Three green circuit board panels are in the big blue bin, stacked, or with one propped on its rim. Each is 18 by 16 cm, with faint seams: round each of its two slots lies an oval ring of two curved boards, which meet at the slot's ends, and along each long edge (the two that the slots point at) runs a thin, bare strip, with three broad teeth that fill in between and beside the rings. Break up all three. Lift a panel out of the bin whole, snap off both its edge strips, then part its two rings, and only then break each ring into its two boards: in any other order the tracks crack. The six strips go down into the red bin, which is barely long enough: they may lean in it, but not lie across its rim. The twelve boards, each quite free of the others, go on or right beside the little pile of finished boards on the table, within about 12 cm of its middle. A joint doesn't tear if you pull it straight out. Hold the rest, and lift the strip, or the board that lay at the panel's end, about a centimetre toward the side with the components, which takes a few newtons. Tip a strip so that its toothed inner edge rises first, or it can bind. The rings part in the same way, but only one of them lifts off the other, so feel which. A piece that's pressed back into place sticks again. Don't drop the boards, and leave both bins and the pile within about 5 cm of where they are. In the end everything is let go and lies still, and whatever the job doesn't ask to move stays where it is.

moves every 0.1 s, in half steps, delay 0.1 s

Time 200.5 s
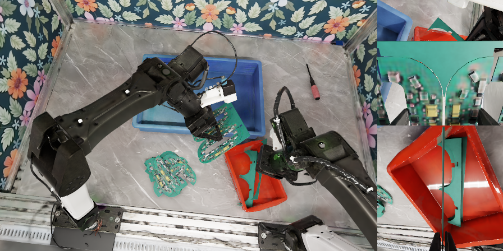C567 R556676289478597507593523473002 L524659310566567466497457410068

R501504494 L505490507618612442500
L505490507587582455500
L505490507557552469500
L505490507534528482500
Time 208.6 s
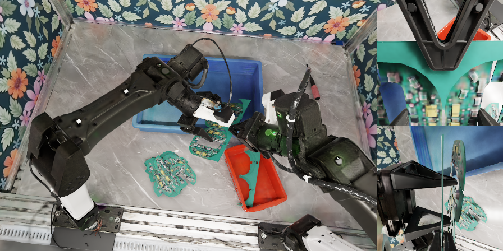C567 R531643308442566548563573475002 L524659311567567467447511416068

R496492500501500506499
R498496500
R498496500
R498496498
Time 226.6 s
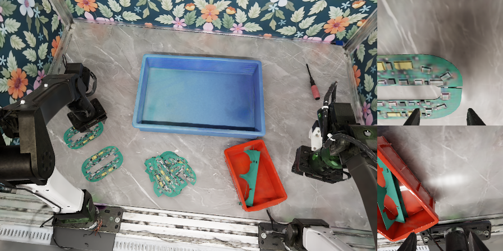C567 R584670286500600500596500473049 L428701330501600497584501555047

L531486418502522500500
L532490414502524502500
L523490441504518502500
L522490445506518501500
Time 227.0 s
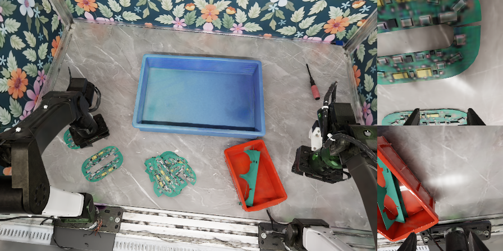C567 R584670286500600500596500473049 L433700317501600496589501545047

L521492439506518501500
L525494425504522502500
L519492441504516502500
L514494450504514502500
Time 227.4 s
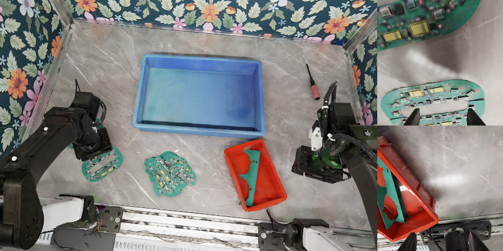C567 R584670286500600500596500473049 L436700307501600498593500536047

L513496454502512502500
L513496454502512502500
L509496461502510502500
L506498467502506502500
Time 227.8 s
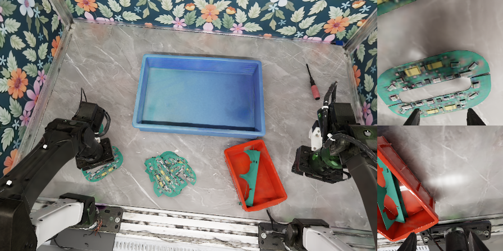C567 R584670286500600500596500473049 L439699300501600498596500530047

L505498471
L504498481
L501498490502546502500
L499498494502592502500
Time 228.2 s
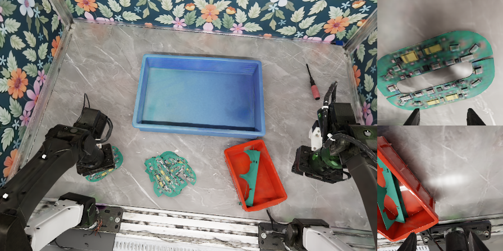C567 R584670286500600500596500473049 L439699297501600498597500524047

L500498496502632502500
L500498496502654500500
L498498498504664500500
L498498498504668500500
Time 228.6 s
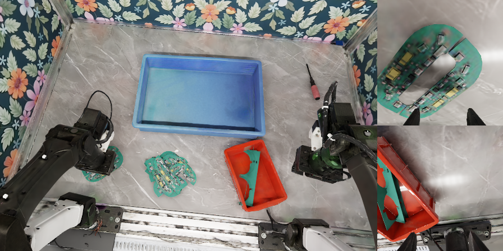C567 R584670286500600500596500473049 L439699296501600497592498460047

L500498498504624500500
L500498498504578502500
L500504498504540502500
L498510500504520502500
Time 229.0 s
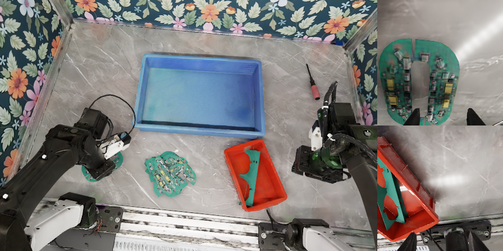C567 R584670286500600500596500473049 L439699295501600497562497422047

L498516500504512502500
L501516506506506501500
L501512508506504501500
L501506510506502499500
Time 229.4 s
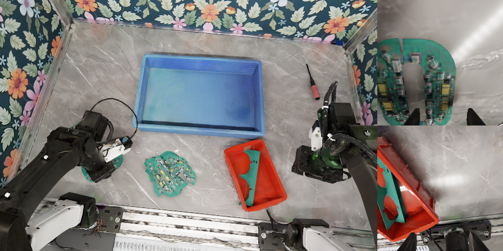C567 R584670286500600500596500473049 L438702294500600496559497420047

L501502510506502499500
L503502508506502499500
L503502506506502499500
L503500506506502499500
